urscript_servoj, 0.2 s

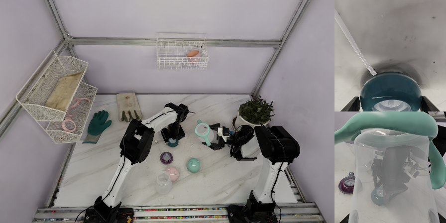R joints 0 114 32 84 -78 -16, 331 -136 128, 20 98 0, 93 -19 31, 78. L joints -38 136 115 -69 0 -57, 366 23 27, 0 -1 -100, 33 -94 1, 66. Camera -143 82 870, 65 -3 -76, -2 -100 2
servoj([-0.0059, 1.9899, 0.5638, 1.4712, -1.3679, -0.2771]) # right
rq_move(40) # right
servoj([-0.6607, 2.3686, 2.0092, -1.2027, 0.0060, -0.9994]) # left
rq_move(75) # left

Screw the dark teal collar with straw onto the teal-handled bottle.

servoj([-0.0059, 1.9899, 0.5638, 1.4721, -1.3680, -0.2771]) # right
rq_move(151) # right
servoj([-0.6642, 2.3732, 2.0383, -1.2493, 0.0006, -1.0101]) # left
rq_move(187) # left
